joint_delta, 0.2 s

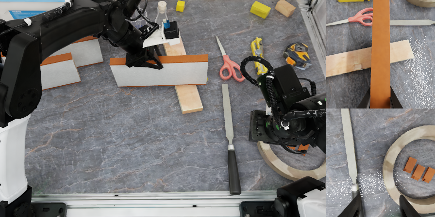R joints 20 52 37 -57 10 27, 181 -267 94, 33 -6 -94, -15 -99 2, 54. L joints -28 121 99 -45 35 55, 379 -12 111, -1 -63 -78, -100 3 -1, 22. Camera -119 -8 727, 50 -2 -87, -1 -100 2

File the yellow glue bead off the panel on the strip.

R735471455502641716500 L500518490474479499478
